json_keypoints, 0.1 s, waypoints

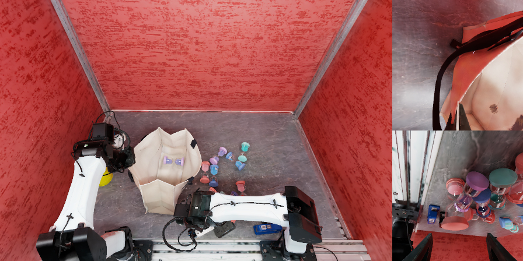R 92 -59 125, 22 -39 -89, 89 45 2, 65. L 278 294 206, 40 -24 -88, 20 -92 34, 2. Camera -120 58 888, 63 -2 -77, 0 -100 2
{"right": {"points": [65.6, -12.2, 232.6, 53.7, -78.6, 124.6, 129.8, -40.4, 126.4]}, "left": {"points": [229.1, 323.1, 311.7, 279.8, 283.6, 209.8, 275.4, 304.0, 202.1]}}

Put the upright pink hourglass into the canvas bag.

{"right": {"points": [66.3, -18.2, 230.5, 52.1, -87.8, 124.6, 129.3, -49.5, 124.2]}, "left": {"points": [230.0, 323.2, 312.1, 279.7, 285.0, 209.3, 275.8, 303.4, 202.5]}}
